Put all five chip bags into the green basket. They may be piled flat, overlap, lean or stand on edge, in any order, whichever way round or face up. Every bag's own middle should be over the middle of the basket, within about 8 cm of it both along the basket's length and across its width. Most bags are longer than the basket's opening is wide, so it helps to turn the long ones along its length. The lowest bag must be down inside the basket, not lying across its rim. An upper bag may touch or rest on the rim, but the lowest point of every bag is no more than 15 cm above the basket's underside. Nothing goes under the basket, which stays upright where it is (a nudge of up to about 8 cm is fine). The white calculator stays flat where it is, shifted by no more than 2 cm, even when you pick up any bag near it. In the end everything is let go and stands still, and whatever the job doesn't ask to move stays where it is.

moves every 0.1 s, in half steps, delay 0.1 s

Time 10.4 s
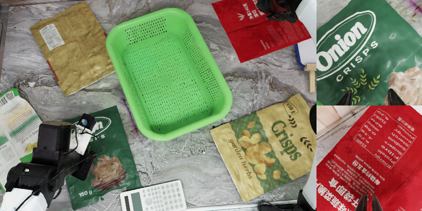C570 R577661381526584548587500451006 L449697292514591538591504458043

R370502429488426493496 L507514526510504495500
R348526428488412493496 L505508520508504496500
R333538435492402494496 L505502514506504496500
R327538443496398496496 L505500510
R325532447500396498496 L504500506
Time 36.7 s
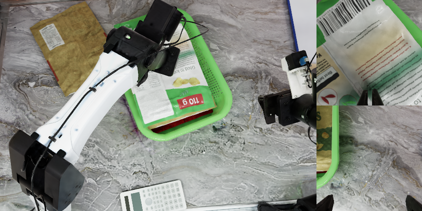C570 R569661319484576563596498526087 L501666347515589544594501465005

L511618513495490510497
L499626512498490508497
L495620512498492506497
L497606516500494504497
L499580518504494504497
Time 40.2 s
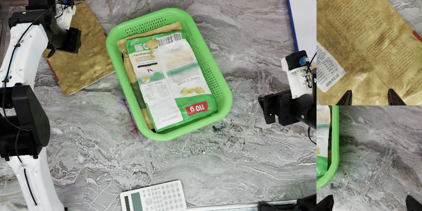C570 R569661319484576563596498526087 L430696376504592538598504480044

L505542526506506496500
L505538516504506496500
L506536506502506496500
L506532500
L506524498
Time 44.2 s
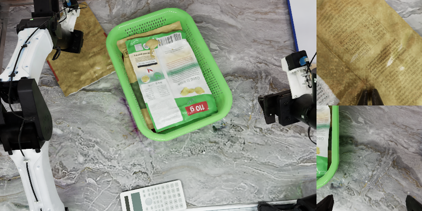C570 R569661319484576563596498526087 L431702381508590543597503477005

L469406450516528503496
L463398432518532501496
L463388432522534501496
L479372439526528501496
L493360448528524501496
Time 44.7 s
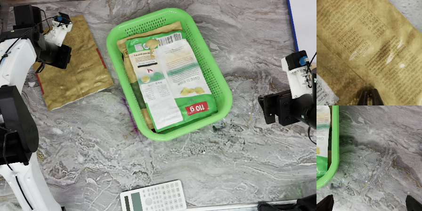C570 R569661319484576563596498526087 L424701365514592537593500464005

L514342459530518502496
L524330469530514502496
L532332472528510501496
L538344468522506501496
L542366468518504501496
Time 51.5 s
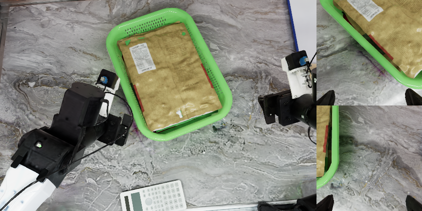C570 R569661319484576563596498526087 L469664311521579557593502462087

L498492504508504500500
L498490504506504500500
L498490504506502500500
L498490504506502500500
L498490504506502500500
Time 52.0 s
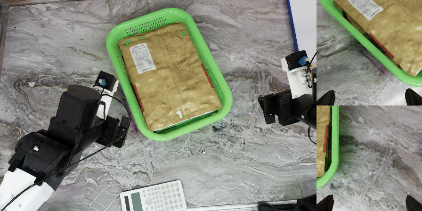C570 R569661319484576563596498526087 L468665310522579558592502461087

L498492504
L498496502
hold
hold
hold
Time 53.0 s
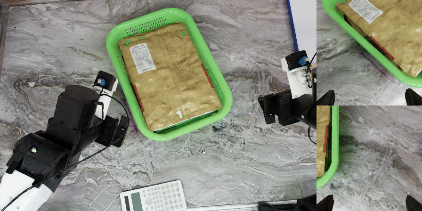C570 R569661319484576563596498526087 L468663311523577559592504461087

hold
hold
hold
hold
hold
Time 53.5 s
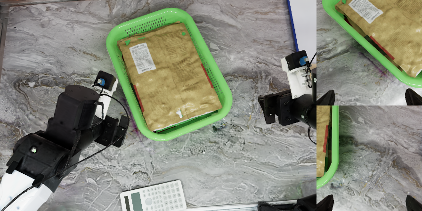C570 R569661319484576563596498526087 L468664311522577559592504461087

done
